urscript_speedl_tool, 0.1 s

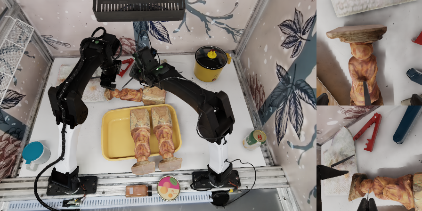R -94 684 566, -42 68 60, 80 58 -11, 1. L -205 740 568, 4 99 13, 14 -13 98, 90. Camera 883, 1 86 50, 100 -1 0

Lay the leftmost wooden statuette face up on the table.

speedl(in_tool([0.000, -0.007, 0.003, 0.00, 0.00, 0.00]), a=5) # right
rq_move(255) # right
speedl(in_tool([0.003, 0.000, 0.000, 0.00, 0.00, 0.00]), a=5) # left
rq_move(3) # left
